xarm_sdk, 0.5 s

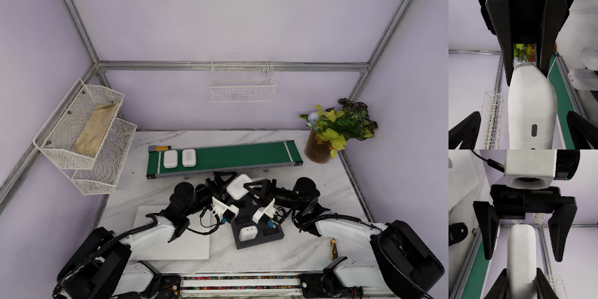R 254 -22 226, 28 96 -2, 2 1 100, 27. L 275 26 227, 49 -87 -4, -5 2 -100, 91. Camera -119 70 887, 64 -2 -77, -2 -100 1
right.set_servo_cartesian([254.0, -22.1, 225.7, 91.0, -1.0, 163.5])
right.set_gripper_position(248)
left.set_servo_cartesian([274.8, 25.7, 227.4, -92.2, -1.9, -150.6])
left.set_gripper_position(835)

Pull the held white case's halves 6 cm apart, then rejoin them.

right.set_servo_cartesian([255.3, -19.8, 228.3, 90.8, -0.9, 163.4])
right.set_gripper_position(107)
left.set_servo_cartesian([261.4, 29.5, 213.9, -116.6, -31.2, -119.7])
left.set_gripper_position(847)
